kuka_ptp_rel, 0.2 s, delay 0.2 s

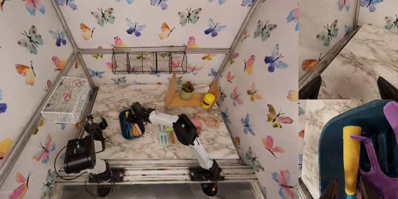R joints 52 136 108 -21 -12 46, 347 192 67, 22 64 -74, 23 -77 -60, 35. L joints 16 85 11 56 -10 -5, 325 425 101, 85 43 -30, 45 -89 2, 93. Camera -110 51 902, 62 -1 -79, -1 -100 0

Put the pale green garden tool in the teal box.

R: PTP_REL {A1 -1.01, A2 -3.44, A3 2.06, A4 -7.96, A5 2.77, A6 -2.10}
R: GRIP(36.0)
